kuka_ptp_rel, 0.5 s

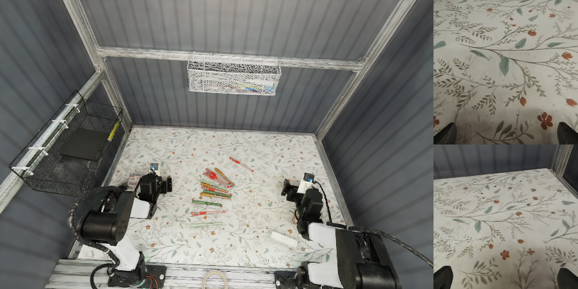R joints -4 82 16 46 4 4, 365 -335 87, 93 -12 -35, -15 -99 -4, 95. L joints -2 100 25 45 -6 0, 398 310 27, 86 8 -50, 6 -100 -6, 95. Camera -69 31 871, 63 0 -77, 4 -100 2

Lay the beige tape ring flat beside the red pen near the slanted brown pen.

R: PTP_REL {A1 8.12, A2 -8.14, A3 3.04, A4 -9.36, A5 -0.83, A6 -1.33}
R: GRIP(53.3)
